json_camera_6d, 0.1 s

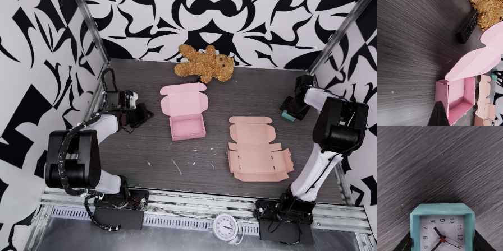R 486 -61 975, 23 23 95, 79 52 -32, 60. L -162 -47 885, 56 -12 82, 70 -46 -55, 0. Camera 840, 1 -49 -87
{"right": {"position": [0.486, -0.061, 0.975], "rotation": [0.563, -0.824, 0.066, 0.795, 0.518, -0.317], "gripper": 0.060}, "left": {"position": [-0.162, -0.047, 0.885], "rotation": [-0.436, -0.883, 0.176, 0.701, -0.455, -0.549], "gripper": 0.000}}

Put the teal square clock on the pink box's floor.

{"right": {"position": [0.484, -0.081, 0.945], "rotation": [0.560, -0.828, 0.019, 0.793, 0.530, -0.300], "gripper": 0.046}, "left": {"position": [-0.162, -0.047, 0.885], "rotation": [-0.435, -0.883, 0.177, 0.702, -0.456, -0.548], "gripper": 0.000}}
